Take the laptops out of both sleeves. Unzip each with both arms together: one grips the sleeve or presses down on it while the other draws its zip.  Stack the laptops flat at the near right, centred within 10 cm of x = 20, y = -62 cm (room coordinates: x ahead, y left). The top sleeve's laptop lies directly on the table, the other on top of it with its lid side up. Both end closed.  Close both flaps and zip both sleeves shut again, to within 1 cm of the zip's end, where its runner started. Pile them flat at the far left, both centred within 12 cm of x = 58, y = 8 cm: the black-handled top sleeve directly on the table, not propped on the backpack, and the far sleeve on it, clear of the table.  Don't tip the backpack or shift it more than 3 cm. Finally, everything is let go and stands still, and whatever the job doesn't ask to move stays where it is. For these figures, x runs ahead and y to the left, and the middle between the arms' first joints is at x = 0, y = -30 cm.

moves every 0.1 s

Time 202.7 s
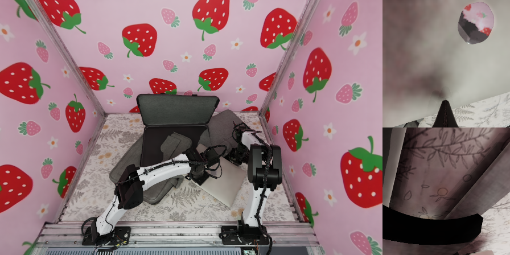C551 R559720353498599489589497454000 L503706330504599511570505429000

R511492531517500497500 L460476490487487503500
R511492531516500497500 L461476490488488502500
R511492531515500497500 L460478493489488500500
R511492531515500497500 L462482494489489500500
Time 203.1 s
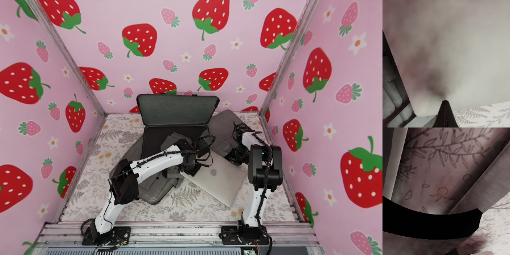C551 R560720353498599490589497454000 L491704339501599510580506440000

R511492531515500497500 L466485494489490499500
R510492531515501497500 L476486488490494499500
R508492528514500497500 L481486484490496498500
R504492524511500497500 L486485481490497498500
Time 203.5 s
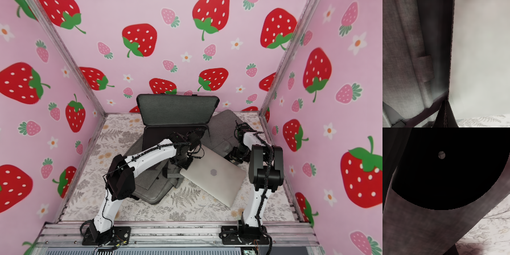C551 R562719357499600497589499454000 L483705346498600509585506448000

R502493517508500498500 L488484482491497497500
R501495511505500499500 L489484482491497497500
R500496507503500500500 L491485480491498497500
R499497504 L494485477491499497500
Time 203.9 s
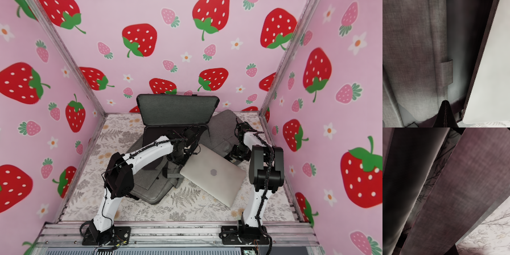C551 R563719360501600502589500454000 L478705350497600509588506453000

R499497503 L496485476491500497500
R499497502 L496485476491500497500
R499498501 L496485477491500496500
L496485477491500496500
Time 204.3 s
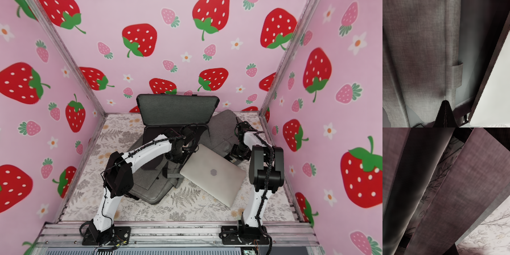C551 R563718361501600503589501454000 L476705352497600509589506455000

L499485474491501496500
L501485471491502497500
L503485469491503497500
L504486469491503497500
L504485469491503497500
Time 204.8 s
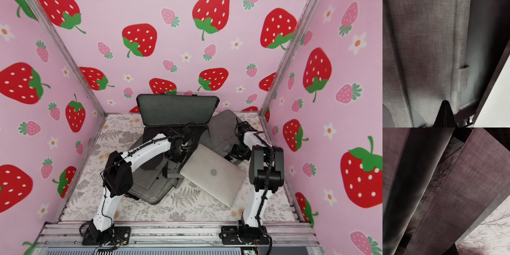C551 R563718361501600503589501454000 L475704353498600509590506456000

L504485469491503497500
L503487472491502497500
L502491475492502498500
L502497480493502499500
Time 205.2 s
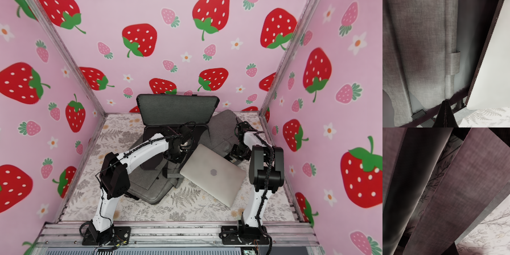C551 R563718360501600502589501454000 L476700348500600505589502455000

L500503488495501500500
L500503495497500500500
L499502499
L500501502
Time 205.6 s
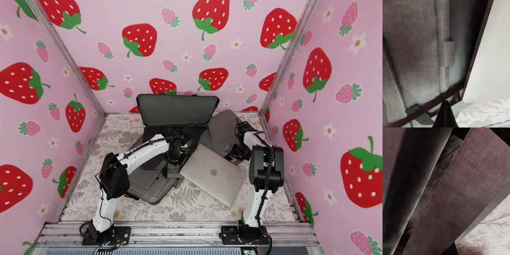C551 R563718360501600502589501454000 L476701345501600501589500454000

L500501503
L500501503
L500501502
L500501502
L500501502
L500501502
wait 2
R500500496500501500500 L503510498500505500500
R500500491500503500500 L505519494500510500500
R500501486500505500500 L505522495500509500500
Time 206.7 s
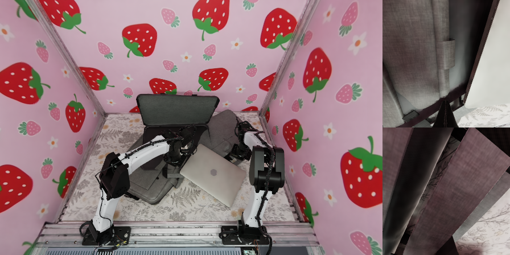C551 R563717360501600504588501453000 L475705344500600500588500452000

R500504481499506500500 L507518497501507499500
R500507480499506500500 L512508499502505498500
R500508482499507501500 L513504498502504498500
R503507484499503500500 L515502491501500499500
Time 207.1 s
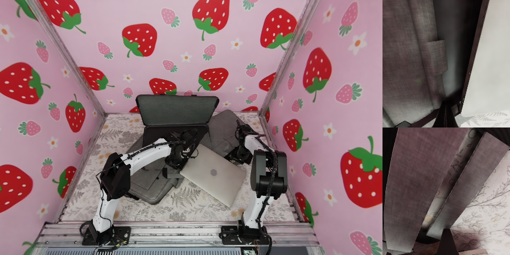C551 R562716354501600502586501449000 L478707343501600501586500448000

R505506487499499500500 L516502484500497499500
R509507490499495500500 L517506479500494500500
R511507492499493500500 L516509477499492500500
R512508493499491500500 L516509477500491499500
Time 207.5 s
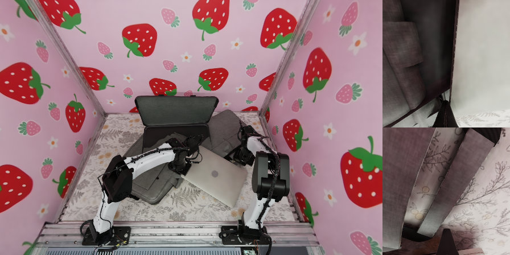C551 R565716352501600503587501450000 L481710337498600500587501451000

R511508494499490500500 L518508478500490498500
R510507494499490499500 L519506479501490497500
R510507493499489499500 L521503479501489497500
R510507493499490500500 L522502480501490497500
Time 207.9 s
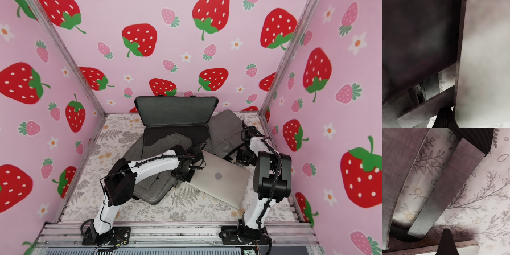C551 R568716352501600503591500458000 L485713330497600500591502459000

R509507493498491500500 L521501481501491496500
R507507493498492500500 L517502485501492497500
R504507494498494500500 L512501490500494497500
R503507495499494500500 L511500492500495497500
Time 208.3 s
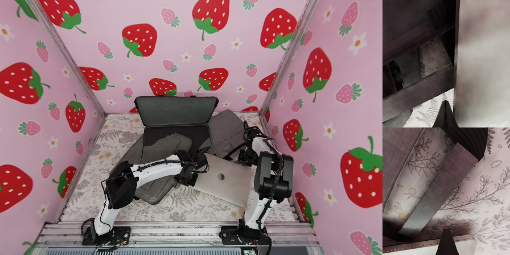C551 R570716352501600503593500463000 L489714325498600501594502465000

R504507495499495500500 L511500492500496498500
R504507495499496500500 L512501491500497498500
R504507494499496500500 L512501490500497498500
R503507494498496500500 L512502490500497498500
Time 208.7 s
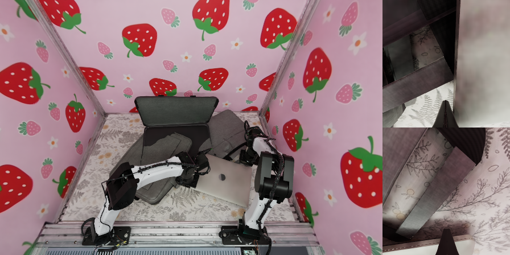C551 R572716352501600504594500466000 L491714323499600501595501468000

R503508494498496500500 L512502491500497498500
R502508494498497500500 L510502493
R502508494 L509502495
R501508493 L507502497
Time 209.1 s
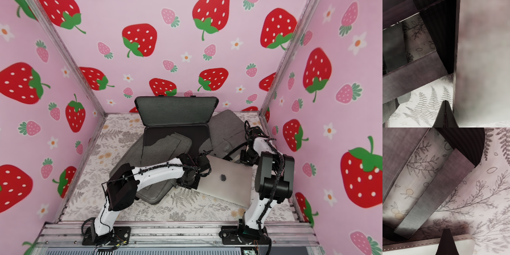C551 R572716352501600504595500468000 L492714322499600501595501470000

R501508493 L506503498
R501508493 L506502498
R501508493 L506502498
R500507493 L506502498
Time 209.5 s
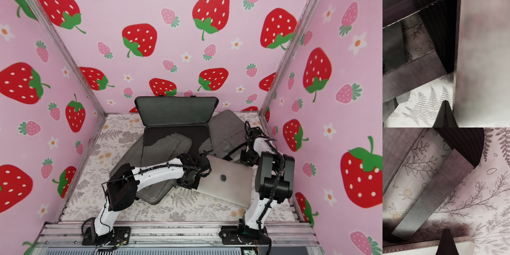C551 R573717352502600505595500469000 L492714321499600501596501470000

R499505494 L505502498
R498504494 L504502499
R498503495 L503502500
R498503495 L503502501
R498502496 L503502501
R498502496 L502502501
R499502496 L502502501
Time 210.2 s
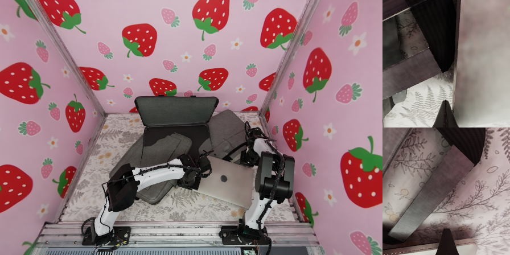C551 R573717351502600504595500469000 L493714321500600501595500470000

R499502496 L502502501
R499502497
R499501498
R499501499
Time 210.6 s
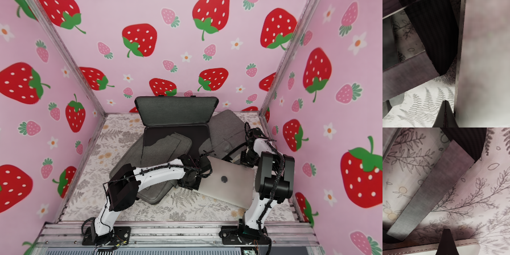C551 R573717350502600503595499469000 L493715321501600501595500470000

hold
hold
hold
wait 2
R503501500500498500500 L504501493500498501500
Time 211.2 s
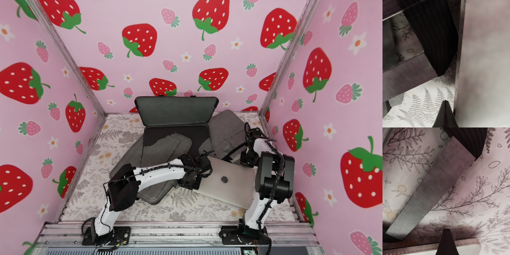C551 R572718350501600502595499469000 L494715321501600501596499470000

R506501498500496500500 L509502486499495500500
R508500498500493500500 L513504480499493500500
R509500498501492500500 L515505477499492500500
R509500499502491499500 L516505478499491501500
